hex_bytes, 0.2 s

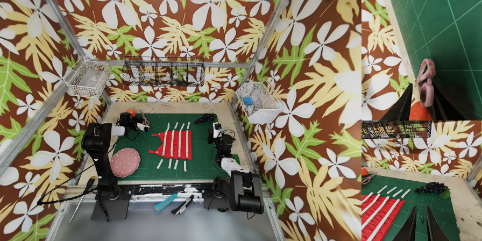R 214 724 468, -25 21 94, 97 0 26, 20. L -287 844 615, 42 57 71, -29 82 -49, 32. Camera 880, 2 80 60, 100 -2 0

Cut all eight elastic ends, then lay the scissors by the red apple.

800800800800800800CC182F8667AD66077E781AAA
